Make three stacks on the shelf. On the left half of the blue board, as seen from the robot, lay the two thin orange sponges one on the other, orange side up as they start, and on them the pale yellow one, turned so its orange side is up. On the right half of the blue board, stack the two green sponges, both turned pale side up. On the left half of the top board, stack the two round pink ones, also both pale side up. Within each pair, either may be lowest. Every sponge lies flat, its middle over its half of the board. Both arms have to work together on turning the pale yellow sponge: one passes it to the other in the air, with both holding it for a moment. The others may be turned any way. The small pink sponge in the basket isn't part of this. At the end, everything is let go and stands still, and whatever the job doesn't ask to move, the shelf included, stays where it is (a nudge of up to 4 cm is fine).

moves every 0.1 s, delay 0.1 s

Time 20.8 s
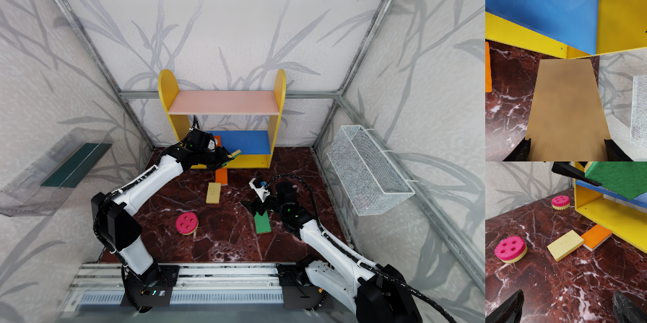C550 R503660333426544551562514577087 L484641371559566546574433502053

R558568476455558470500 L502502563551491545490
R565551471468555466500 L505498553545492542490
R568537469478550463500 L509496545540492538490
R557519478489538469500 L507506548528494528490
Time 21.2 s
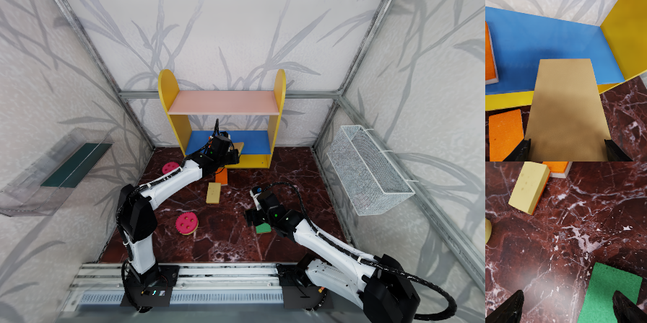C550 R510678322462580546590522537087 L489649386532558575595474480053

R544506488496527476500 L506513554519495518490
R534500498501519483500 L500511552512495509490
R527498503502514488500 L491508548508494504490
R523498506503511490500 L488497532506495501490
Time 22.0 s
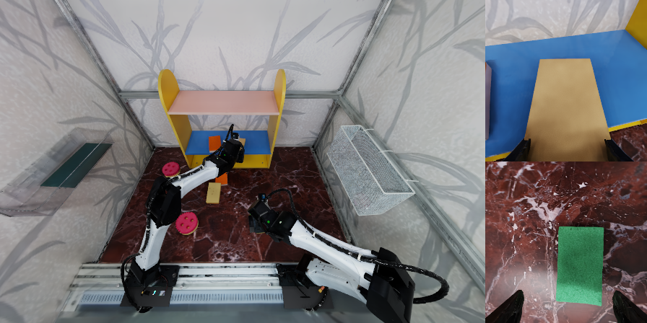C550 R519681316489589544599505514087 L492659404517549585598500481053

R511497505502504495500 L499489506503498498490
R507498504502503497500 L498492505
R504499503 L498499503
R502500501 L498501502
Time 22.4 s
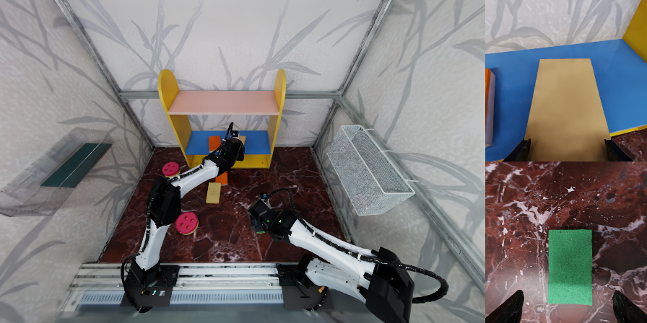C550 R521680317495588546599500511087 L492656405517546587598499481053

L498501502
L498502502
L499501501
hold
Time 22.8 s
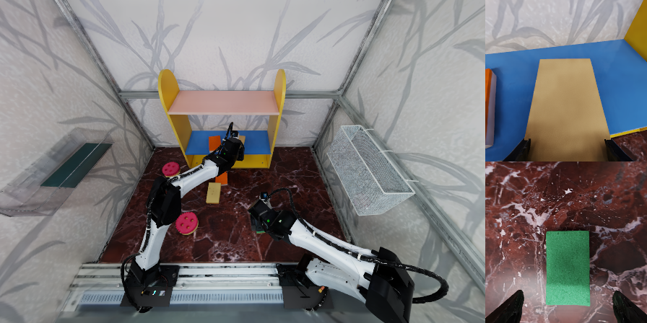C550 R522680317496588547599499510087 L492657405516546587598499482053

hold
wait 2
R493503507502499503500 L503504502499501501490
R486505515505498505500 L505507506498500501490
R486521521505497505500 L511511514499501501490
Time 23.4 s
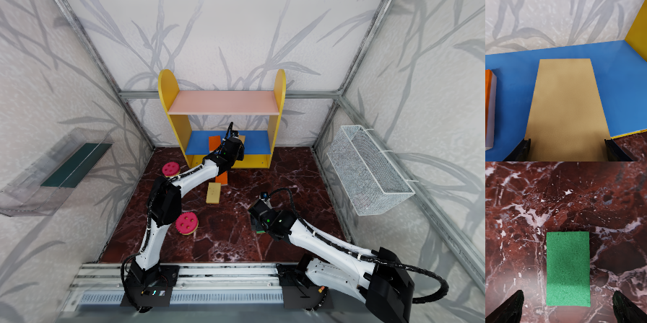C550 R521680318495588548600500510087 L492656406516546587598499482053

R489536523504497503500 L515516519499501501490
R496545518501497500500 L513521516
R496543514500497500500 L510523511498501501490
R495530511500497501500 L504520504497501502490
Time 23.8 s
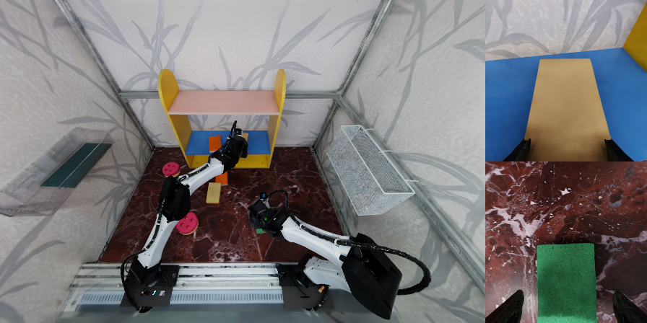C550 R522692323497588548600499508087 L497659413517544588598497482053

R495522507500497502500 L502514501497501502490
R495512504501497502500 L501506499
R495508501500497501500 L500504498
R496506499500497501500 L499505497498501501535
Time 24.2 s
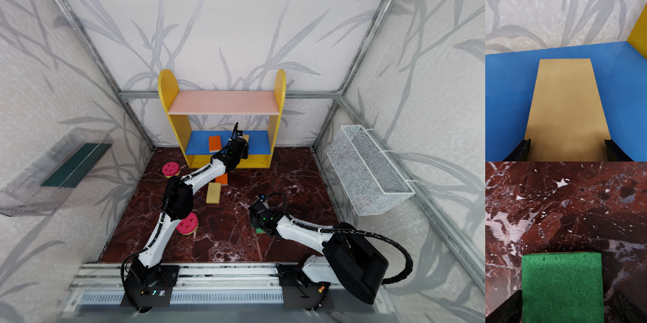C550 R522698325498588548600498508087 L498662414517545588598498482053

R497506498499497501500 L499505497498501501535
R497505498499497501460 L499506497498501501524
R498506498499497500460 L499506497
R498506497499497500470 L499506497
